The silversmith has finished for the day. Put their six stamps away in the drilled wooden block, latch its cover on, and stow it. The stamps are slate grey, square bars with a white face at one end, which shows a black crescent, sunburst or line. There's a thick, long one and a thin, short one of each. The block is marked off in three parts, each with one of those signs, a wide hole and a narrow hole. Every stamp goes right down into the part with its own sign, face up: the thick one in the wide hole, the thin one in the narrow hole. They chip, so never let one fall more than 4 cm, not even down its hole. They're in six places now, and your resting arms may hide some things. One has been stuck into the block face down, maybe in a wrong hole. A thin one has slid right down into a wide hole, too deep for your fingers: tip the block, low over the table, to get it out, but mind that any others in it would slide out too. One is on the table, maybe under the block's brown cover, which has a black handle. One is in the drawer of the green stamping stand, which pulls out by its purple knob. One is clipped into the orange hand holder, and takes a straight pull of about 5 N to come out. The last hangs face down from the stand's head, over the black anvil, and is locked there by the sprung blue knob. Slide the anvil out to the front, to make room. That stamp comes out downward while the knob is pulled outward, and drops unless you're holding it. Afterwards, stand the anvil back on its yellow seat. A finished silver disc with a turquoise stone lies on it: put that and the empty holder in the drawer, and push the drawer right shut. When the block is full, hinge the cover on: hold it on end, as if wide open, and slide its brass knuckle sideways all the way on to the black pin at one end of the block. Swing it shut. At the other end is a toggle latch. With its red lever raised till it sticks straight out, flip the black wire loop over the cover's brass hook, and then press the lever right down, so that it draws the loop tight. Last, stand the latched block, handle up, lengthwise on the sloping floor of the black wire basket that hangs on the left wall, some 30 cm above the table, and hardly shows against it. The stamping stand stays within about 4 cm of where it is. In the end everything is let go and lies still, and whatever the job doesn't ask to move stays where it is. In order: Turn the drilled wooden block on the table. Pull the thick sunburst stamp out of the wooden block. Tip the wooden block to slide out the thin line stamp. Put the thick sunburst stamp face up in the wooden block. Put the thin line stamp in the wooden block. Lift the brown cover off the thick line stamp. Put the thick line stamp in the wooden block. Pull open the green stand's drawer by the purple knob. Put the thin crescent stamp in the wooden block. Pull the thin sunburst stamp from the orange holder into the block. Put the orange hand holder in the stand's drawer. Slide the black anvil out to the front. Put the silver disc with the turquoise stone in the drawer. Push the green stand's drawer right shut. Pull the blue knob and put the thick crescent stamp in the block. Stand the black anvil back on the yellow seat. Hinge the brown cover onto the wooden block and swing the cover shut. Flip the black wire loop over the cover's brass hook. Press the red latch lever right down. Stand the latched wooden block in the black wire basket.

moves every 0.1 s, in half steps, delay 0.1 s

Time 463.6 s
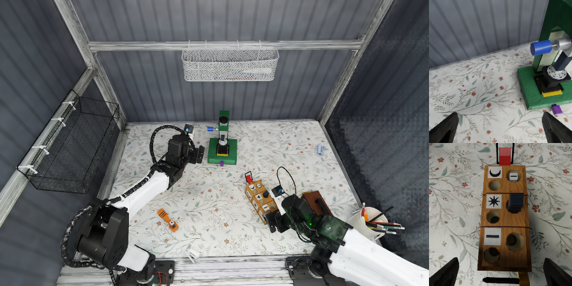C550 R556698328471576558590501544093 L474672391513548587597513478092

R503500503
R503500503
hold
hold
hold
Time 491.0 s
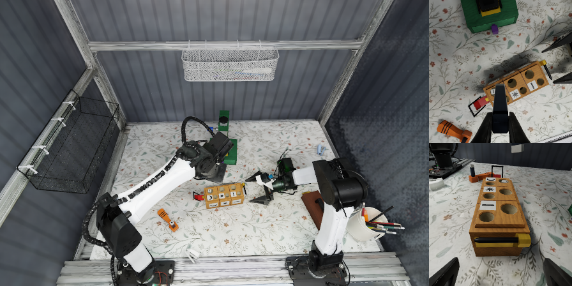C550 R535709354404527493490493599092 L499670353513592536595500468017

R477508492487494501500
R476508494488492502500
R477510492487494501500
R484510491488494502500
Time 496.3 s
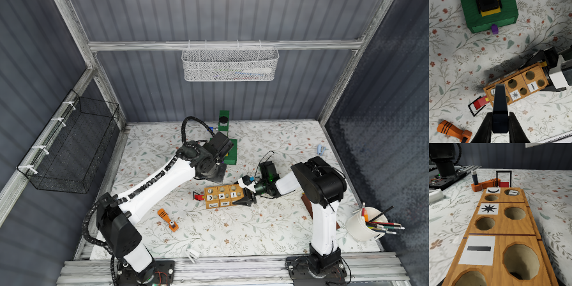C550 R517712350404523485485501599070 L499670353513592536595500468017

R501444503465510485490
R503442503451514483490
R502444505440514487490
R500446504435514489490
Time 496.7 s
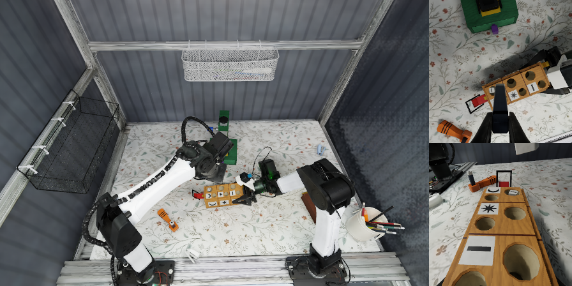C550 R517709350406531487490512599070 L499670353513592536595500468017

R499446502432516490490
R500446500430516489490
R498448499430516491490
R498450499427516492490
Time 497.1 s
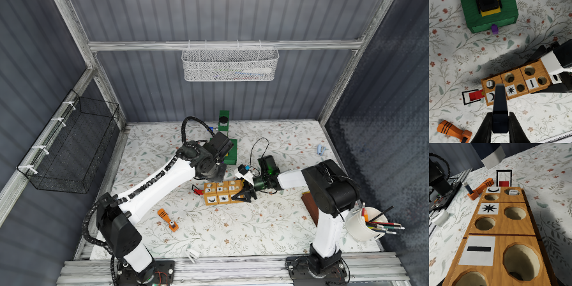C550 R517706351407535486500536593070 L499670353513592536595500468017

R501456498426516494490
R502456501426518494490
R503460499425518496490
R503464497423518497490
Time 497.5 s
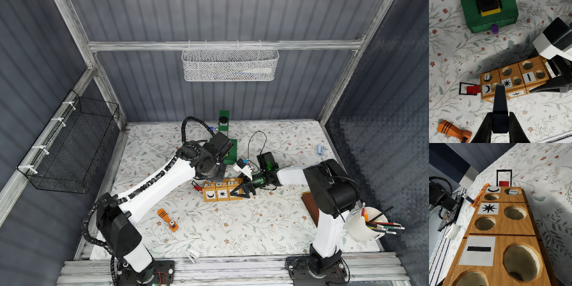C550 R516703353408536485509558581070 L499670353513592536595500468017

R504468495420516498490
R503470493419516500490
R502472494419514502490
R501476492418514504490
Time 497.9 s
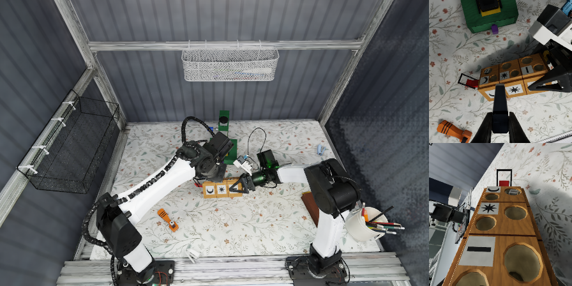C550 R516702354408535485519577561070 L499670353513592536595500468017

R499480493417512505490
R498484488416512507490
R497486488418510508490
R497488486422510510490
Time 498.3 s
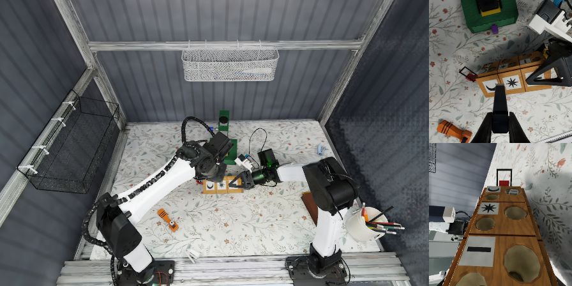C550 R516701357406531485524590536070 L499670353513592536595500468017

R498486484428508510490
R498486480432504510490
R495482481436502512490
R495480476436500512490
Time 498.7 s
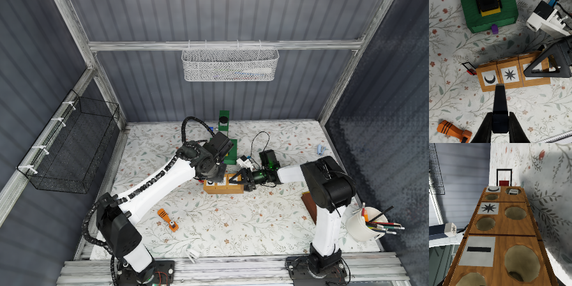C550 R517702359405527487526596510070 L499670353513592536595500468017

R495478476439498515490
R493474475441496516490
R493468475442496518490
R495468476440496518490
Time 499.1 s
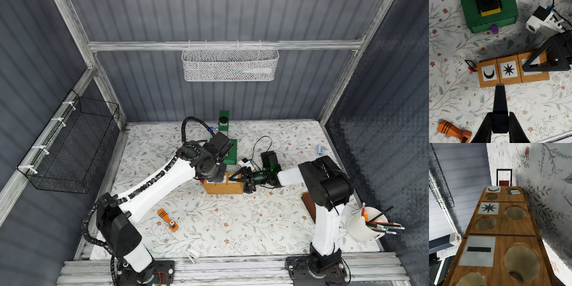C550 R517702360403523489524597489070 L499670353513592536595500468017

R495468476440494518490
R495468476440492518490
R493468475442490518490
R494468473444490519490
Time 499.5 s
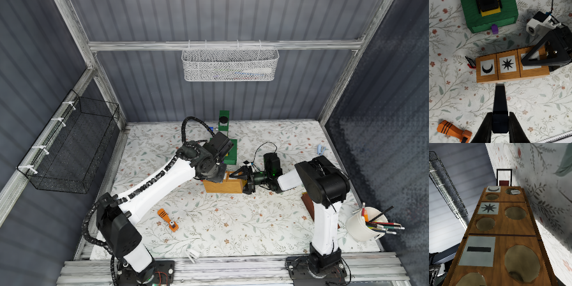C550 R517702362401516493517593469070 L499670353513592536595500468017

R496470470456486516490
R496470468467482512490
R496472468477480508490
R496474468484478506490
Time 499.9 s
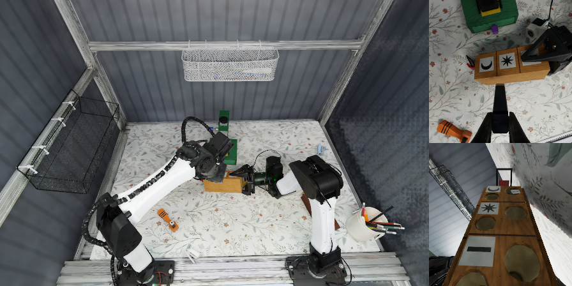C550 R516701362401509495510588454070 L499670353513592536595500468017

R496476468489478506490
R496478468489478506490
R494472458491478507490
R492468453495480507490
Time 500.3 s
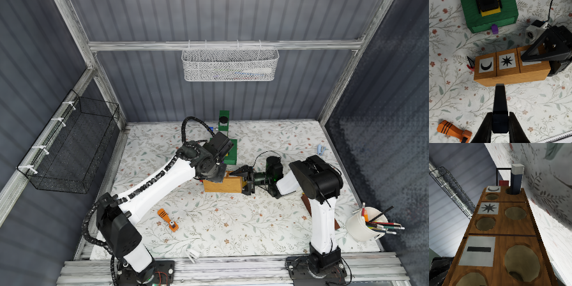C550 R516700361401508493511586449070 L499670353513592536595500468017

R494466454500482504490
R495464461504486506490
R497462471510488507490
R498464475514490508490
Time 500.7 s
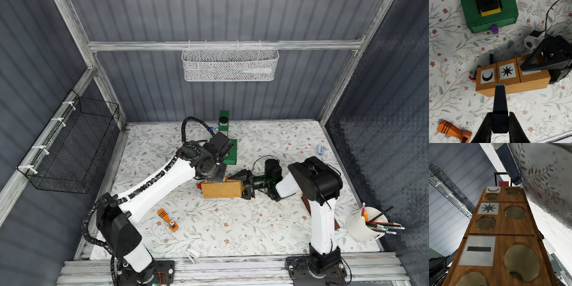C550 R515701356401509489513581443070 L499670353513592536595500468017

R496466474518490508490
R497468472518490508490
R496468474518490508490
R495468481517490507490
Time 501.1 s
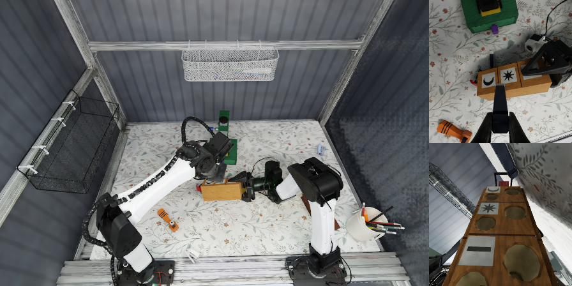C550 R515701353401508488514581443070 L499670353513592536595500468017

R497468486516492509490
R498468490516492509490
R500468491517492507490
R499468493518492508490
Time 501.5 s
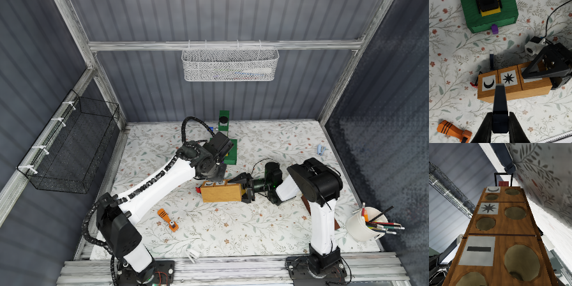C550 R514701352401508488514580442070 L499670353513592536595500468017

R499468493518492508490
R498468495518492508490
R500468496518492508490
R501472498517494507490
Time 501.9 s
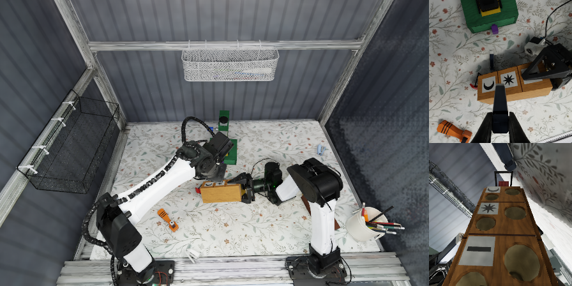C550 R514700351401508486514581443070 L499670353513592536595500468017

R500480500513496506490
R500488504509500504490
R499494506506502502490
R499496506
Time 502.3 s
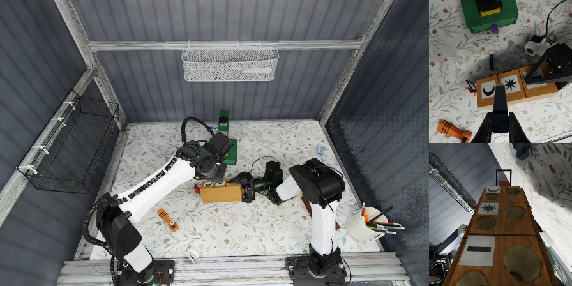C550 R514697350402506484514584448070 L499670353513592536595500468017

R499498506
R499500506
R499502506
R499502506
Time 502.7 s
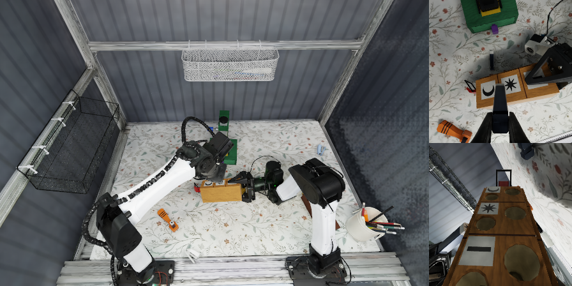C550 R514697350401506484513585449070 L499670353513592536595500468017

R499502506
R500502504
R500502504
R498502504
R498502504
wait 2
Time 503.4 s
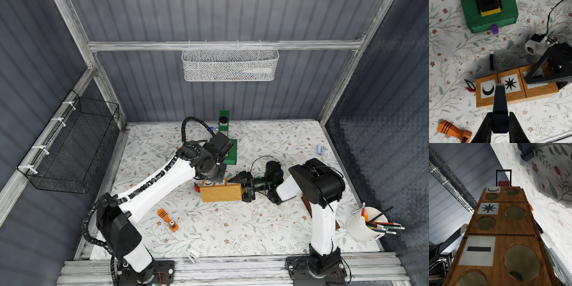C550 R514697351401506485513585449070 L499670353513592536595500468017

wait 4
R502504496514496497490 L501490494498500484490
R501506494530492496490 L503480488498502469490
R502508490544488493490 L504466480498502454490
R504504486553484493490 L506446481502502444490
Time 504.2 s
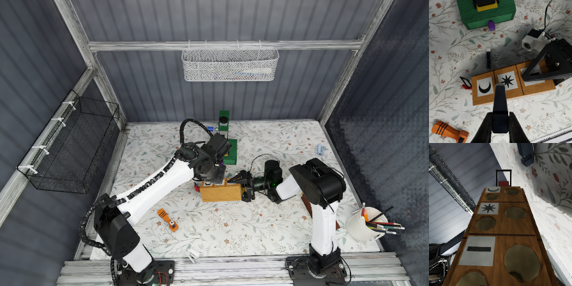C550 R514698351402508484514588455070 L499671351518593533594494468017

R505508485555484493490 L514438482505502439490
R507516479553482493490 L521444483503504438490
R507516473551482494490 L522454484500504439490
R508510471551480494490 L523458482501506437490
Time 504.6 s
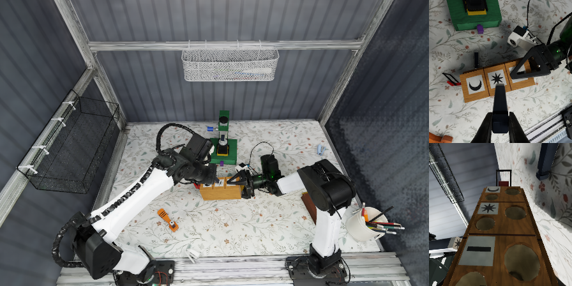C550 R514698352403517483520597483070 L497666348540585534590470469017

R506496470552478496490 L525458483504506436490
R505488469555476500490 L525452483504506434490
R505484467554476502490 L526448485506506435490
R504484465551476503490 L526444485507506433490
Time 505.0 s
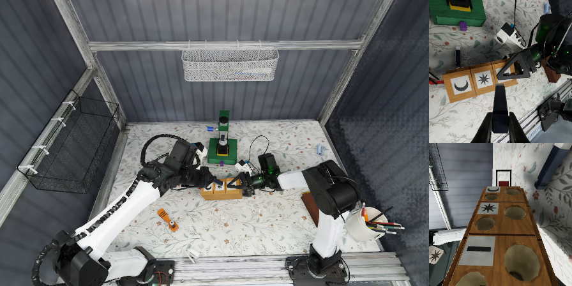C550 R514699351405525483524597507070 L497666345557575532582450471017

R504486467550476504490 L524444484507508433490
R503484468551474507490 L522442484507508433490
R502484470552474510490 L522444490510508448490
R501482472552474510490 L522446494511508464490
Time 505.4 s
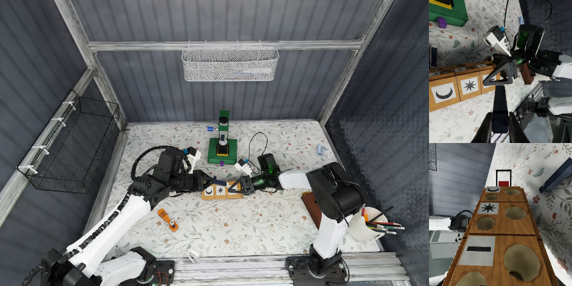C550 R515700349407533484525589538070 L497664342576556532564428474017

R501480472552474512490 L520448500512508477490
R500482470552474512490 L514458502512506483490
R509488465551476513490 L509466500510506487490
R516496457550478515490 L507468499509504489490
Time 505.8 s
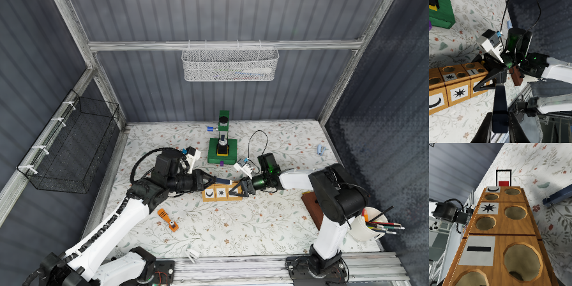C550 R516700349408536486520574564070 L499661342582548532557423472017

R522502449549478517490 L505474498508504492490
R522506449549478519490 L503484499506502496490
R518502453552476520490 L502492501
R518498458554476521490
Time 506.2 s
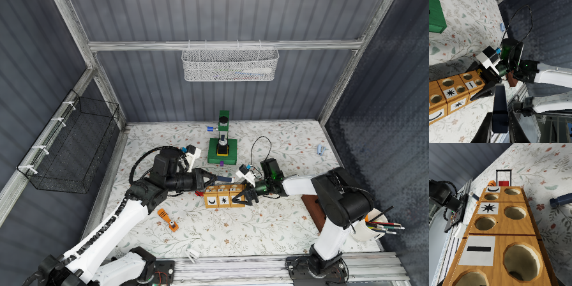C550 R518703344408536488512557581070 L500658342584544532553421468017

R520494459556478522490
R521494457555478524490
R520496454553476523490
R520498454553476523490
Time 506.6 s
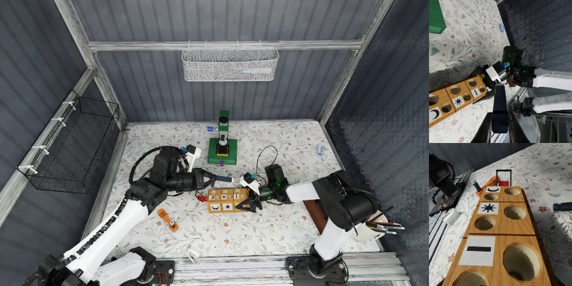C550 R521705340407535491504533594070 L500658342584544532553421468017

R518502453551474522490
R518506449551474524490
R513500455534476521490
R507508459516480518490
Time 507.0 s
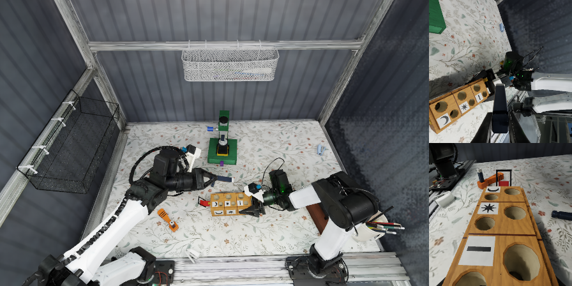C550 R524708338406533495497505600070 L500658342584544532553421468017

R503514464503482514490
R503520462494484513490
R505522459489486510490
R505514459487486510490
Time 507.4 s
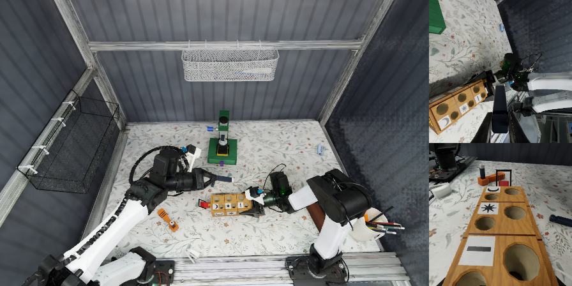C550 R524710338405531496494495600070 L500658342584543532553422468017

R505516459487486510490
R507520459483488508490
R507526459484488506490
R508524457481488505490
